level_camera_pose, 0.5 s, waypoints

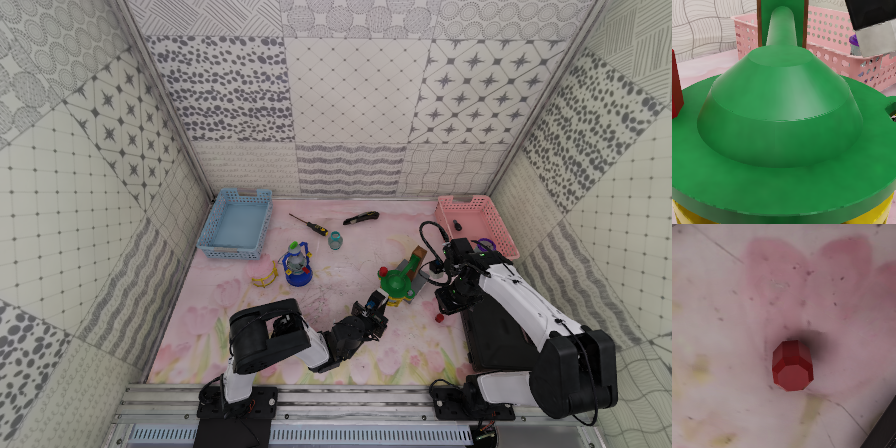R 328 783 332, 0 100 1, 94 -1 33, 35. L 147 764 347, 66 10 74, 75 0 -66, 4. Camera 886, 1 77 63, 100 -1 0
R582696333500600501594499533035 L537691337566510574575500434004

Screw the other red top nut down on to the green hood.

R583703335500600500591500542036 L537691337566510574575500434000
